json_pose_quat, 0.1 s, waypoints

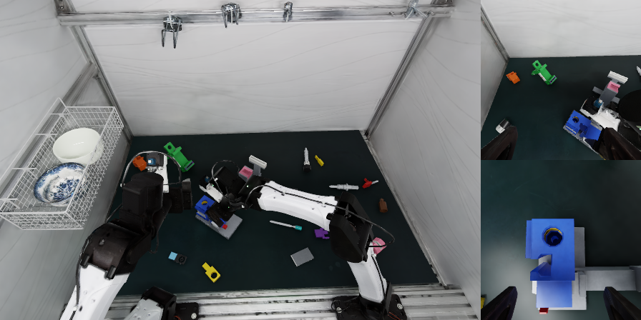R 303 141 112, 31 42 -85, 80 -60 0, 88. L 251 253 338, 88 -5 -47, -5 -100 0, 89. Camera -129 82 875, 64 -2 -77, -4 -100 -1
{"right": {"position": [0.303, 0.141, 0.112], "rotation": [0.121, -0.861, -0.432, -0.241], "gripper": 0.088}, "left": {"position": [0.251, 0.253, 0.338], "rotation": [0.015, 0.856, -0.022, 0.517], "gripper": 0.089}}

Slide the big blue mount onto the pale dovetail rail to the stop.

{"right": {"position": [0.301, 0.145, 0.080], "rotation": [0.118, -0.862, -0.439, -0.225], "gripper": 0.089}, "left": {"rotation": [0.017, 0.858, -0.023, 0.513]}}
